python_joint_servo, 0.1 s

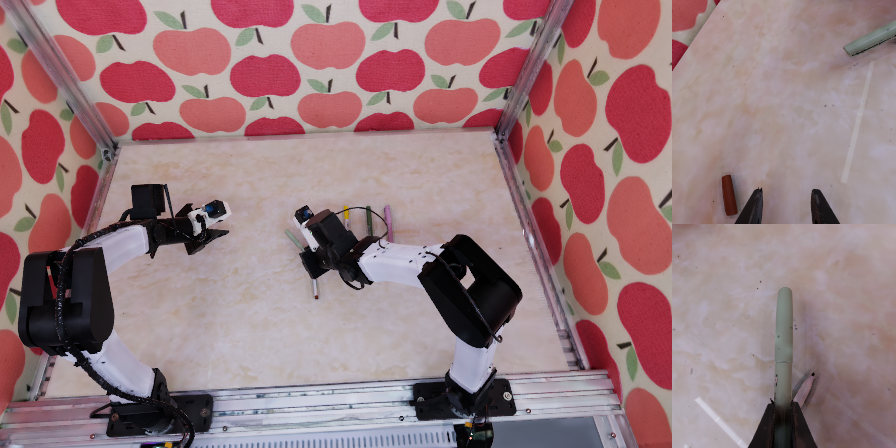R joints 43 103 55 -1 -1 10, 327 1 53, 47 45 -76, 58 -81 -13, 10. L joints 2 100 54 -9 41 65, 400 209 79, 45 -64 -62, -89 -35 -29, 31. Camera -137 -44 913, 53 -2 -84, -5 -100 -1
right.servo_j([0.743, 1.794, 0.966, -0.025, -0.016, 0.176])
right.gripper.move(0.010)
left.servo_j([0.038, 1.740, 0.949, -0.158, 0.714, 1.127])
left.gripper.move(0.031)

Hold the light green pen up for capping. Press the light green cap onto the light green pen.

right.servo_j([0.761, 1.915, 1.076, -0.050, 0.441, 0.517])
right.gripper.move(0.000)
left.servo_j([0.093, 1.965, 1.212, -0.275, 0.598, 0.787])
left.gripper.move(0.030)
